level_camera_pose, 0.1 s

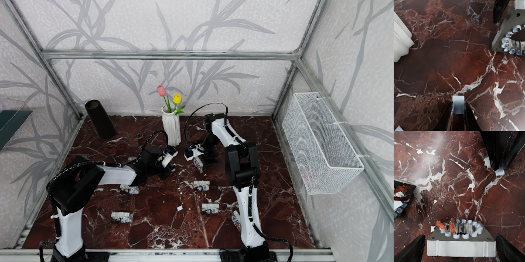R 18 809 499, -38 90 -21, -50 0 87, 87. L -114 853 498, 54 67 52, 69 1 -73, 14. Camera 867, 1 76 64, 100 -1 0
R505702375462590479450500587087 L472713374554567552569501427014

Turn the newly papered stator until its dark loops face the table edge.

R505702375462590479451500587078 L472707374554567551569500427013
